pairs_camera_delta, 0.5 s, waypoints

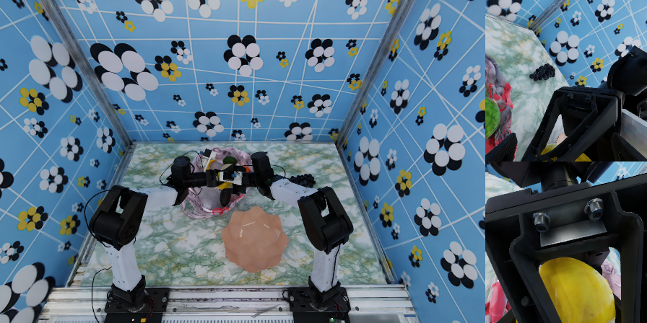R -79 76 880, -92 7 38, 3 -97 23, 67. L -57 59 877, 97 -9 23, 22 -9 -97, 93. Camera 888, 0 -64 -77

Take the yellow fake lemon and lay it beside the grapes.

R: position x=+20 y=-14 z=+1 rotation rx=+3.6 ry=+1.8 rz=+2.0 grip=-41 | L: position x=-15 y=+1 z=+0 rotation rx=-3.8 ry=-0.2 rz=-0.6 grip=+1
